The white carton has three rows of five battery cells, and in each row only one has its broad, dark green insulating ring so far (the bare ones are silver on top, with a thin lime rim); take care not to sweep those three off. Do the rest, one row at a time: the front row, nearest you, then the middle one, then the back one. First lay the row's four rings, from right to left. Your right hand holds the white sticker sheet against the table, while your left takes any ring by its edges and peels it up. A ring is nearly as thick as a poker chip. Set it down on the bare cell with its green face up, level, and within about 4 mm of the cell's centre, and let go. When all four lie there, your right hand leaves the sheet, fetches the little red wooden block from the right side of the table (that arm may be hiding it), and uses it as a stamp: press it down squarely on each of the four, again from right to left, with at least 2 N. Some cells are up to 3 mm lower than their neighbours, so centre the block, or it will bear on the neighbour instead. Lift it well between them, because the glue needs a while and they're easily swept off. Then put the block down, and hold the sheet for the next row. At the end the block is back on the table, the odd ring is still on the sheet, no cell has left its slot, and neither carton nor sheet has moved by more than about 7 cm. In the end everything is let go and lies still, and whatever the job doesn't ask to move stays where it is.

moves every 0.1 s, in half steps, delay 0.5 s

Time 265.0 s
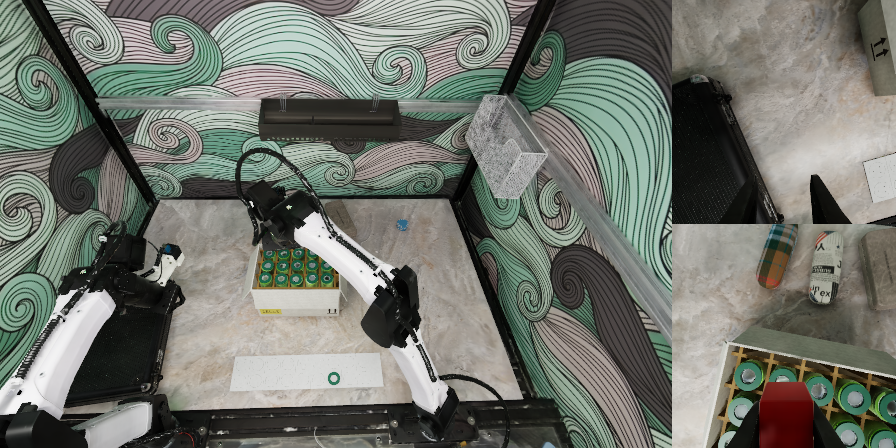C550 R472666374486587547598504522029 L409680338509593535597500476034

R500506500
R500506500
R500506500
R500506500
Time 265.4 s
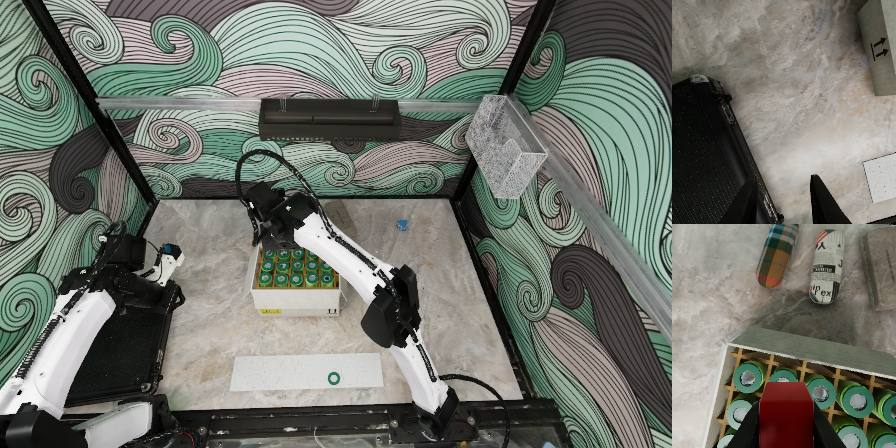C550 R472667374486587547598504522029 L409680338509593535597500476034

R500506500
R500506500
R500506500
R504494500
R508480498502500502490
R536472494
R563462489
R605454486506496502490
R629434489512490509490
R637438489517484513490
R628450495521478515490
R616484500523474511490
R606512504524472509490
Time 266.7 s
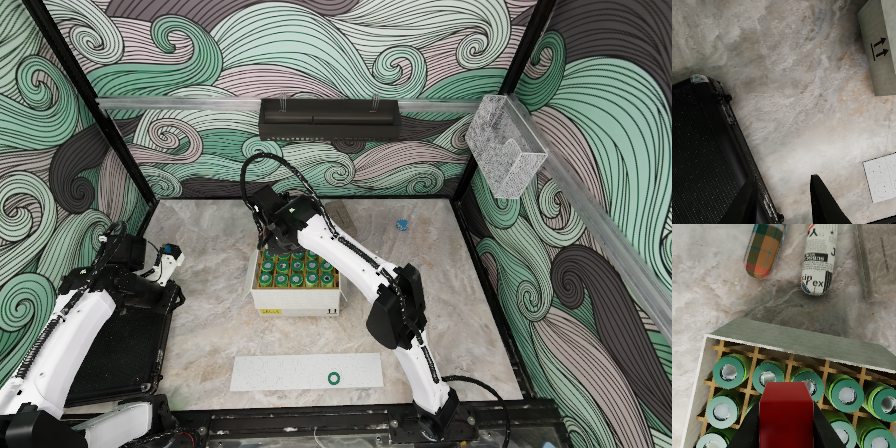C550 R478669373490589545598501520029 L409680338509593535597500476034

R604540500520474505490
R602554498520474503490
R604556500520476501490
R604554502522476501490
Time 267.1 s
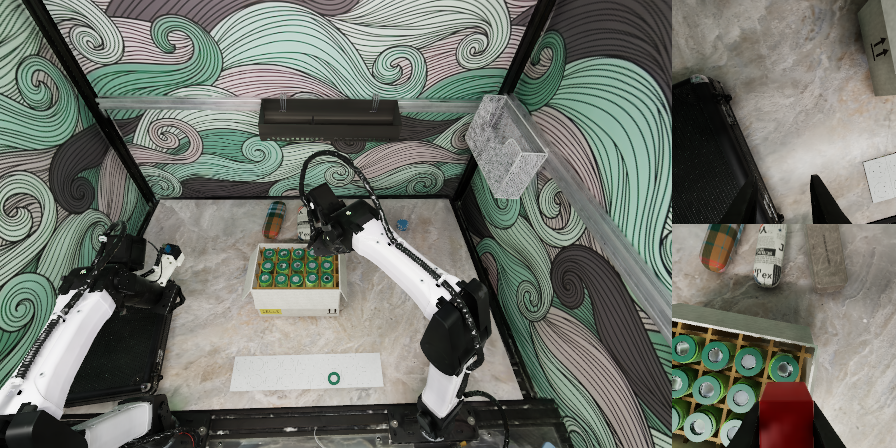C550 R505665370489587548598501521029 L409680338509593535597500476034

R610554506522484501490
R614556508522490501490
R598560505518496501490
R582562502514500501490
